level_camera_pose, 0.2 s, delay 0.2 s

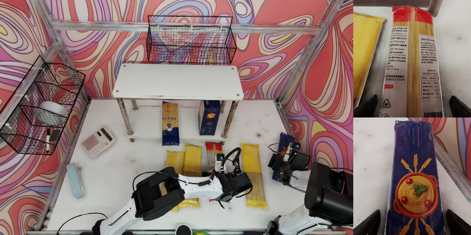R 505 869 441, 32 69 65, 90 0 -44, 87. L 187 865 374, 5 73 68, 100 -2 -4, 94. Camera 891, 1 78 63, 100 -1 0
R626717360532569565590500456087 L547716343505573568600498496094

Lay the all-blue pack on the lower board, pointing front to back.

R625720359532570564589500455041 L546725343503573568600499497090
